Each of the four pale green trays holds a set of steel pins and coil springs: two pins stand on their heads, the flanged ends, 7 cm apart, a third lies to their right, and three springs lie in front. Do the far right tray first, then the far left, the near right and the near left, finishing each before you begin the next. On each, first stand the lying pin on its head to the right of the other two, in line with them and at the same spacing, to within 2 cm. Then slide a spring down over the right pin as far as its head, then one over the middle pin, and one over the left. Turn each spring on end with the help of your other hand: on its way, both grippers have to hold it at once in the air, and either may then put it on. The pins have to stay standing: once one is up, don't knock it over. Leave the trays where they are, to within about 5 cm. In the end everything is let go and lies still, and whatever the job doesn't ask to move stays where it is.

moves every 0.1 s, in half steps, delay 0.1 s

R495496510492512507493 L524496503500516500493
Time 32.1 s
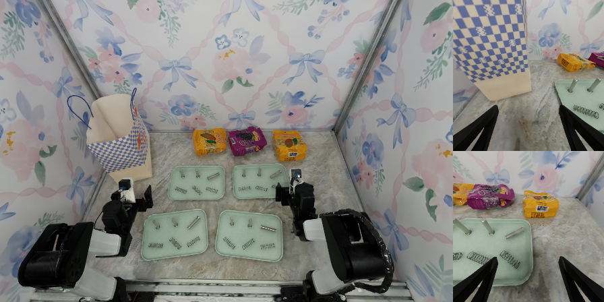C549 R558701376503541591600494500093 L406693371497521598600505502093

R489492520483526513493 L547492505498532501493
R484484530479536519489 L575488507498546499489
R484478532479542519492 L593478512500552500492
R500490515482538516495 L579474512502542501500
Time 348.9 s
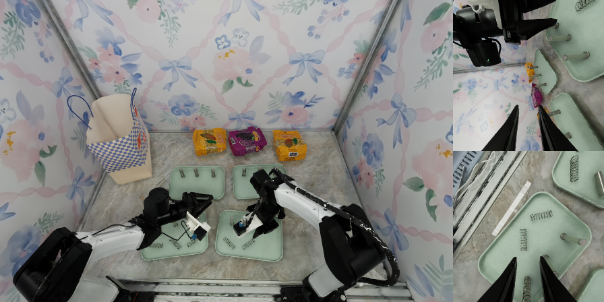C549 R515702327464591478445498584035 L480681349586525545475597493030

R507514481494494495500
R509514481494496493500
R509514481494496493500
R509514481492498494500
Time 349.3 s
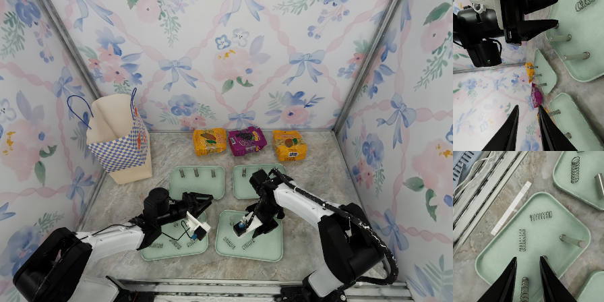C549 R514702327464591478444497583035 L480681349586525545475597493030

R509512481494498493500
R510510484494500493500
R509506487496500495500
R507502494
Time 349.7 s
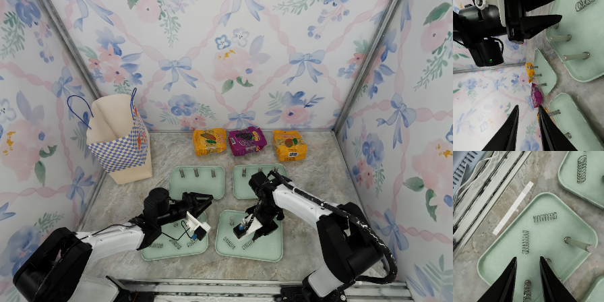C549 R514704325465591476443500582035 L480681349586525545475597493030

R507502496
R503500497
hold
hold
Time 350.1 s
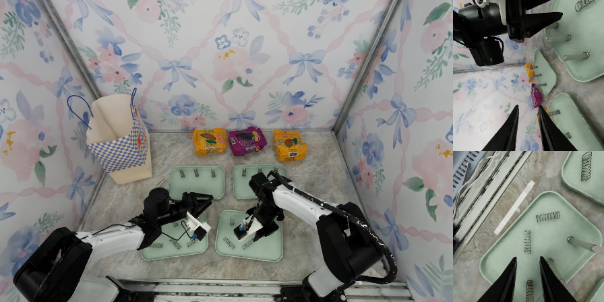C549 R515704325466591475443501582035 L480682349586525545475597493030

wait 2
R498518499500500500495
R498534499501500502495
R496544499
R492534509
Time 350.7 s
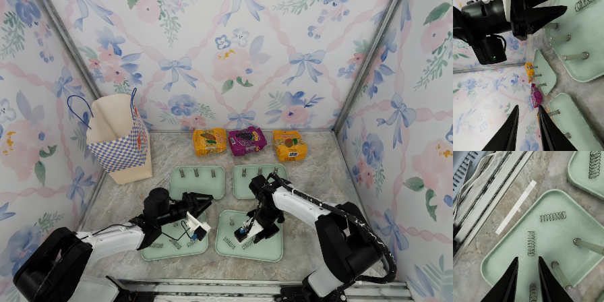C549 R516707323468591473442503582031 L480682349586525545475597492030

R488526514506502505500
R488524516506502505500
R491526513
R491524511
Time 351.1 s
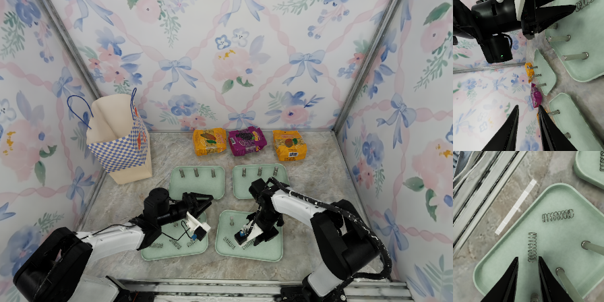C549 R516711322467591474442503582031 L480682349586526545475597492030

R491522511
R491520511
R493522511
R493518511
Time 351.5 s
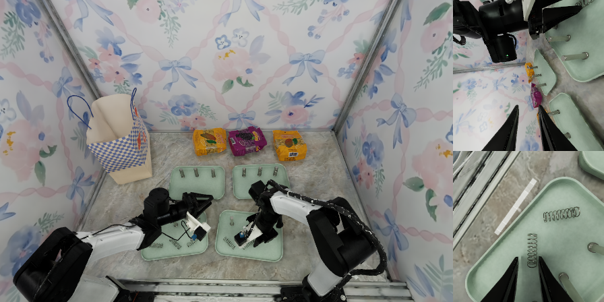C549 R516715323467591474443503582031 L480682349586526545475597492030

R493512511
R493506511
R492504509
R494504508
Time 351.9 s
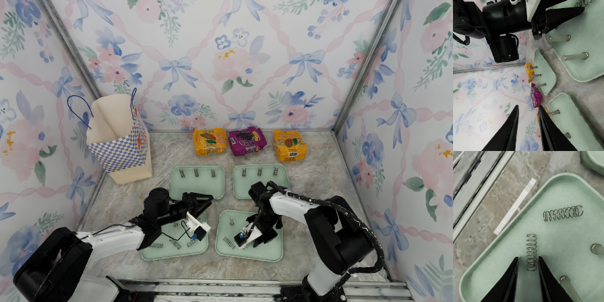C549 R516716323467591474443502582031 L480682349586526545475597492030

R495502506
R495502504
hold
hold
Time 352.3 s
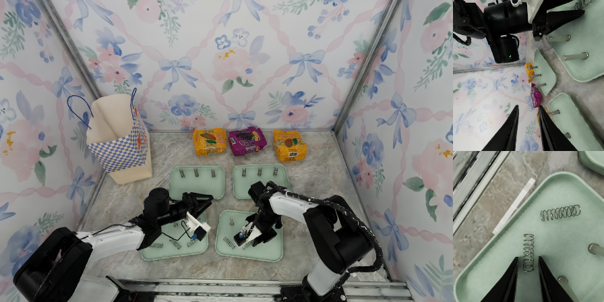C549 R515717324467591475443501582031 L480682349586526545475597492030

hold
hold
hold
R499498498498500501469
R499498498498500501469
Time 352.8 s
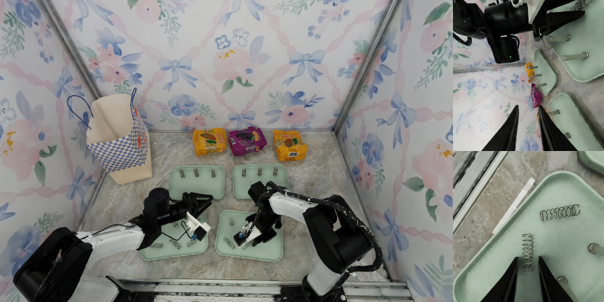C549 R515717324466591476443501582023 L480682349586526545475597492030

R499498498498500501484
R499498498500500500484
R500498500500500500484
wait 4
R500474500
R500448500
R499430502
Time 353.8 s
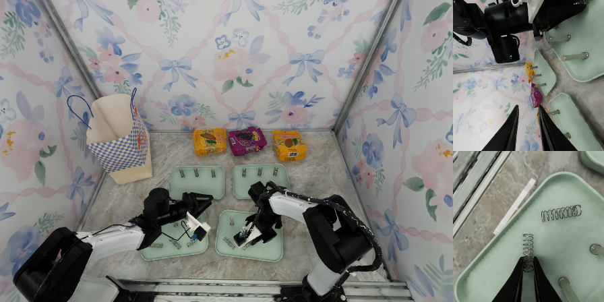C549 R515716323467591474443503582016 L480682349586526545475597492030

R497418505
R498426501499516502490
R501436496492532502490
R499442498489544503490
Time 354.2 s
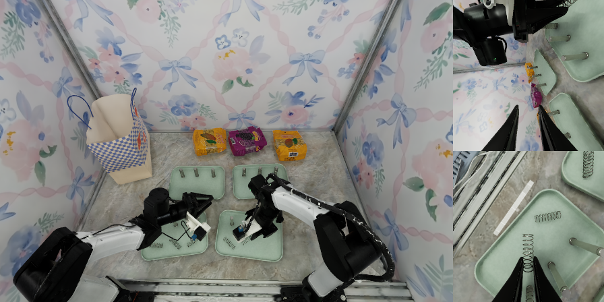C549 R515706324465591476445501584016 L480682349586526545475597492030

R498442507489550505490
R493440517489554505490
R489442526490556507490
R484444532492556507490
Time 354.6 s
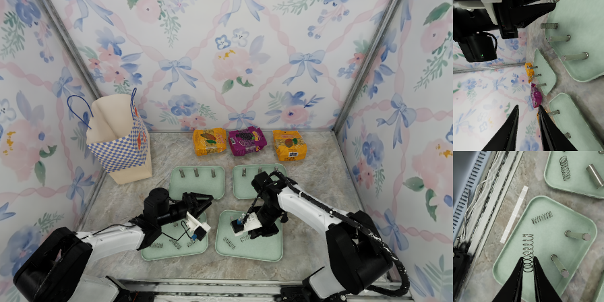C549 R514699324460589478465507593016 L480682349586526545475597492030

R483446534492556507490
R480450539492558507490
R478452546492558509490
R476456551494558508490
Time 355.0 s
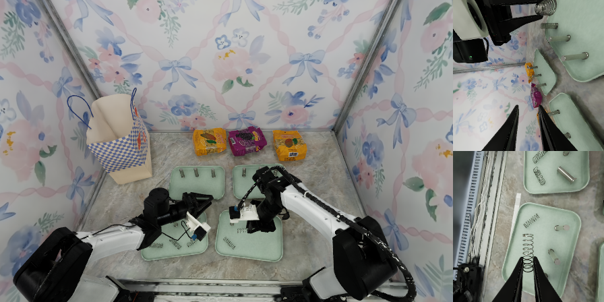C549 R512694327454587483490514599016 L480682349586526545475597492030

R472458559497558509490
R469460564499558511490
R468462566499558511490
R468464568499558511490
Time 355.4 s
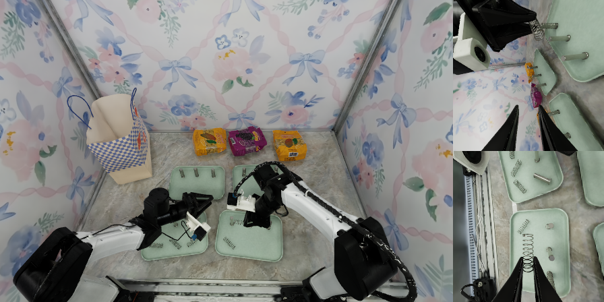C549 R509690331450586490517521596016 L480682349586526545475597492030

R466464569501558510490
R467468571500558508490
R467470571500558506490
R469470576502558506490 L515500508505500494506
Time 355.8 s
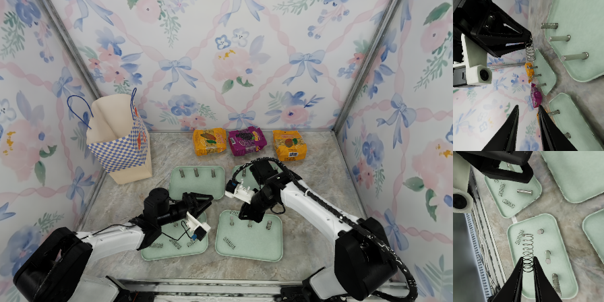C549 R505687337447585498541528587016 L480682349586526545475597492030

R469470576502558506490 L527500515507500489506
R471470578504560505490 L540498523510500484509
R471468578504560505490 L550484527515500479506
R478472567507546504490 L553468530516498478506
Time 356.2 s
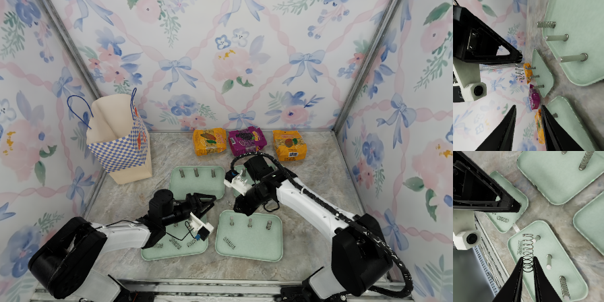C549 R501686343447585507562533571016 L483687351586525544476597492039

R485474555511530503490 L550454533518498478500
R492478544513518502490 L540448530517496480500
R493480540516510504490 L533454526512498484500
R493480538518506503490 L529464520509498487500
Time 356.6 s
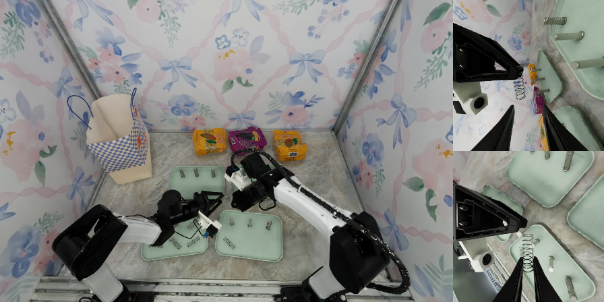C549 R500685345449585511571535561016 L490687354587517545482598497043

R492480536518506503490 L527470519505498490500
R493482531516504504490 L524474516504498493500
R494486523511502503490 L524474516505498494500
R496492514507500502490 L524474516503498495500
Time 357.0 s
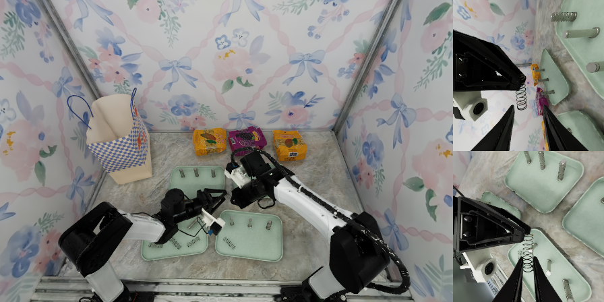C549 R499683349449584517572532561016 L493685355588514546484599499043

R500496506 L524478516
L519484513
L513490509
L510494505
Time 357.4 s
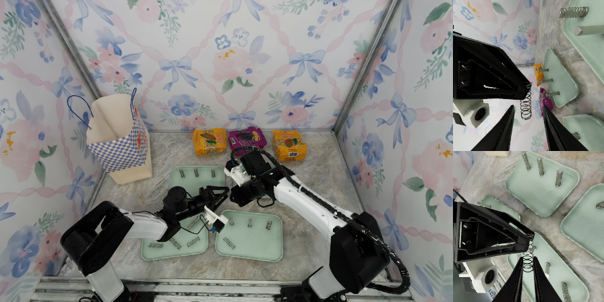C549 R499683350448583519572531562016 L495682357588512546486599501043

L510494505
L510494505
L510494505
L507494504
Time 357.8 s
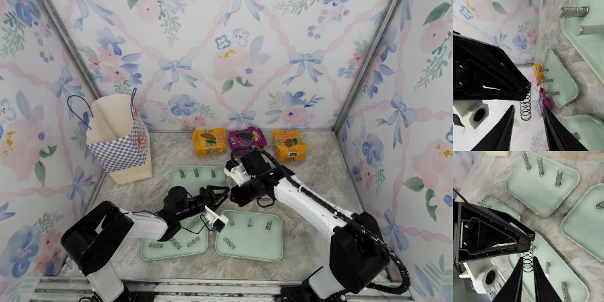C549 R499683350448583519572531562016 L495682357588513546486599500043

L503496503
hold
hold
hold
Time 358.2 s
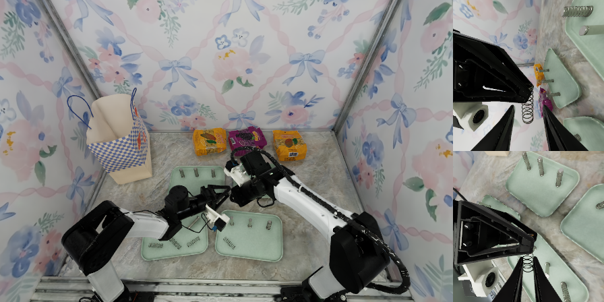C549 R499683350448583519572531562016 L496682358588513547486599499043

hold
hold
L500498500502500499460
L500498500502500499460
L500498500502500499478
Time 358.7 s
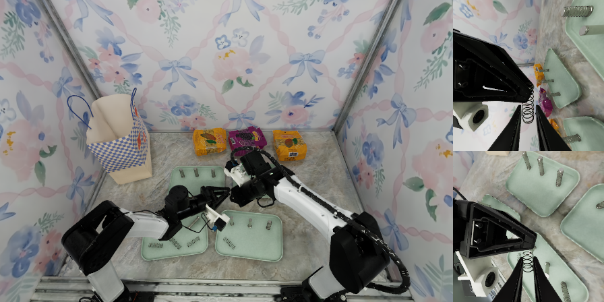C549 R499683350448583519572531562016 L496682358588512546486599499020

L500502500500500500484
L500500500500500500484
L500500500500500500484
R499500498500500500517
R498500499500500500517
R499500498500500500515
